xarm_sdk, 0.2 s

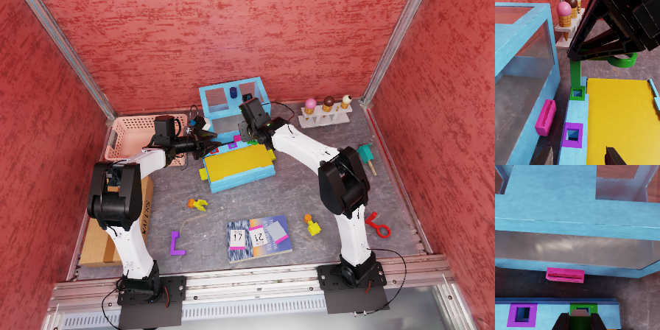R 497 -27 149, 70 18 -69, 25 -97 0, 13. L 456 97 140, 32 -90 -31, -94 -33 -2, 34. Camera -119 4 887, 53 -1 -85, -6 -100 -2
right.set_servo_cartesian([497.3, -27.2, 149.2, 179.7, -46.0, 14.5])
right.set_gripper_position(123)
left.set_servo_cartesian([455.8, 96.8, 139.8, -176.8, -71.9, -74.0])
left.set_gripper_position(328)

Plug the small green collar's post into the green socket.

right.set_servo_cartesian([497.3, -27.1, 146.2, 179.9, -45.7, 14.5])
right.set_gripper_position(0)
left.set_servo_cartesian([455.8, 96.8, 139.6, -176.8, -71.9, -73.9])
left.set_gripper_position(339)
